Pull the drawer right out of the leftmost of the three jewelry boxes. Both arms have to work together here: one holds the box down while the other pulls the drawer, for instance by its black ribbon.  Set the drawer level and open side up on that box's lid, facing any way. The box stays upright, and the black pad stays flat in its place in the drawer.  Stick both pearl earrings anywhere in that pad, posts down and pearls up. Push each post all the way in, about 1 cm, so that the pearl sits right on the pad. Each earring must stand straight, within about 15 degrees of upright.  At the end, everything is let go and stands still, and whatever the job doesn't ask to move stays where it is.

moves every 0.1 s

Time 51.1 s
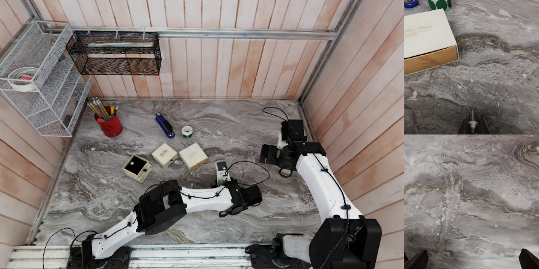C555 R570687353500592540597509479091 L520713348483557581598499522012

L475438504489510487500
L463455504484513491500
L450470501480515496500
L443476498478517499500
L439475495476518499500
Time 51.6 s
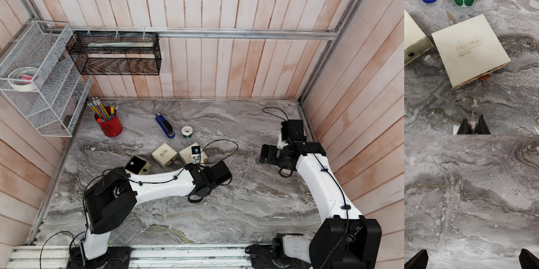C555 R570687353500592540597509479091 L496703348493579561599500512012

L437473493475519499500
L433474491474520500500
L430478488472520501500
L428480485471521502500
L427481484470521502500
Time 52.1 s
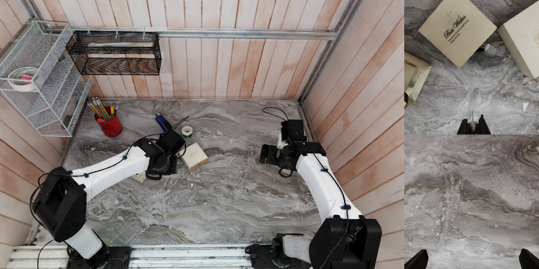C555 R570687353500592540597509479091 L465698348499596527600502498012

L429476485472520501500
L433468490475520499500
L442475498478517499500
L447490501478515500500
L467508504483511502500
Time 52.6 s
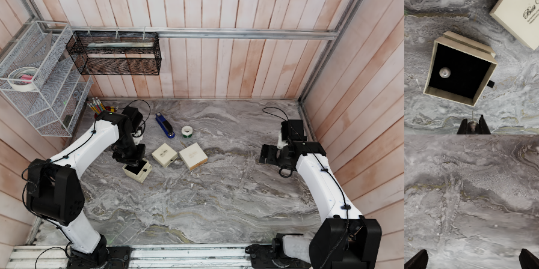C555 R570687353500592540597509479091 L439693351501600494599498488012

L485515506490507503500
L497506505498505503500
L502495506503504502500
L501489507505503501500
L501488507506503501500
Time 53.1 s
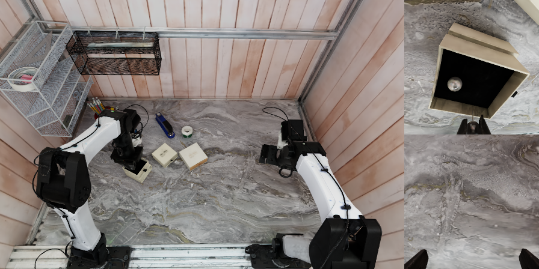C555 R570687353500592540597509479091 L436699351499599483599498485012

L501488507506503501500
L501488508506503501500
L501489507505502501500
L500490505505501501500
L499493502503501501500
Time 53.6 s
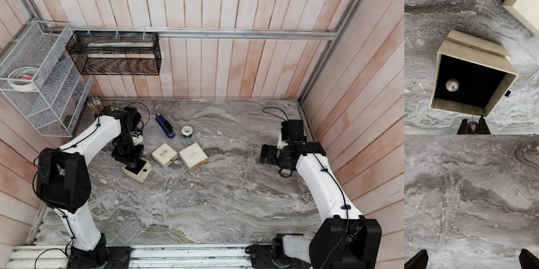C555 R570687353500592540597509479091 L437697352500599487599498483012

L498495501
L498498501
hold
hold
hold
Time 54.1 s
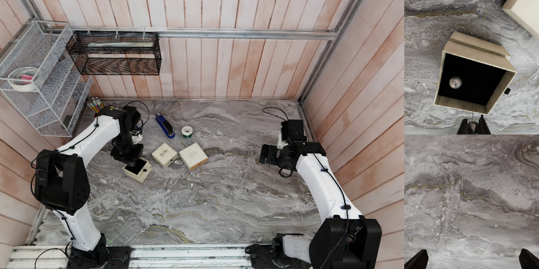C555 R570687353500592540597509479091 L437696353499599489598499482012

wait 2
L500507499498499501500
L500512500496499501500
L500517500494499502500
L500521500493499502500
L500521499493499502500
L500519498494499502500
L500516499494499501500
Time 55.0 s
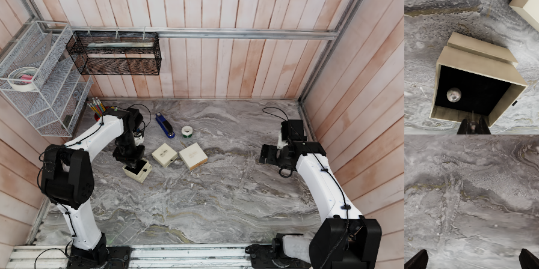C555 R570687353500592540597509479091 L437701353497599483598500482012

L501516499494499501500
L501516499495499501500
L500516498494499501500
L501515498495499501500
L501516499496499501500
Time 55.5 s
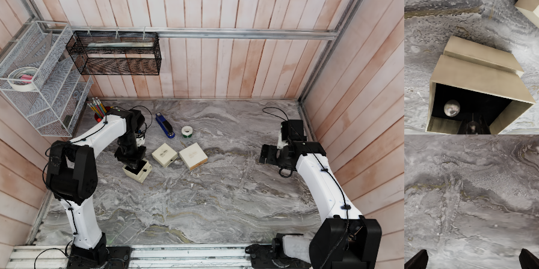C555 R570687353500592540597509479091 L437703353496598480598500482012

L500515498496499501500
L500516498496499501500
L500515498496499501500
L500514498497499501500
L500513498497499501500
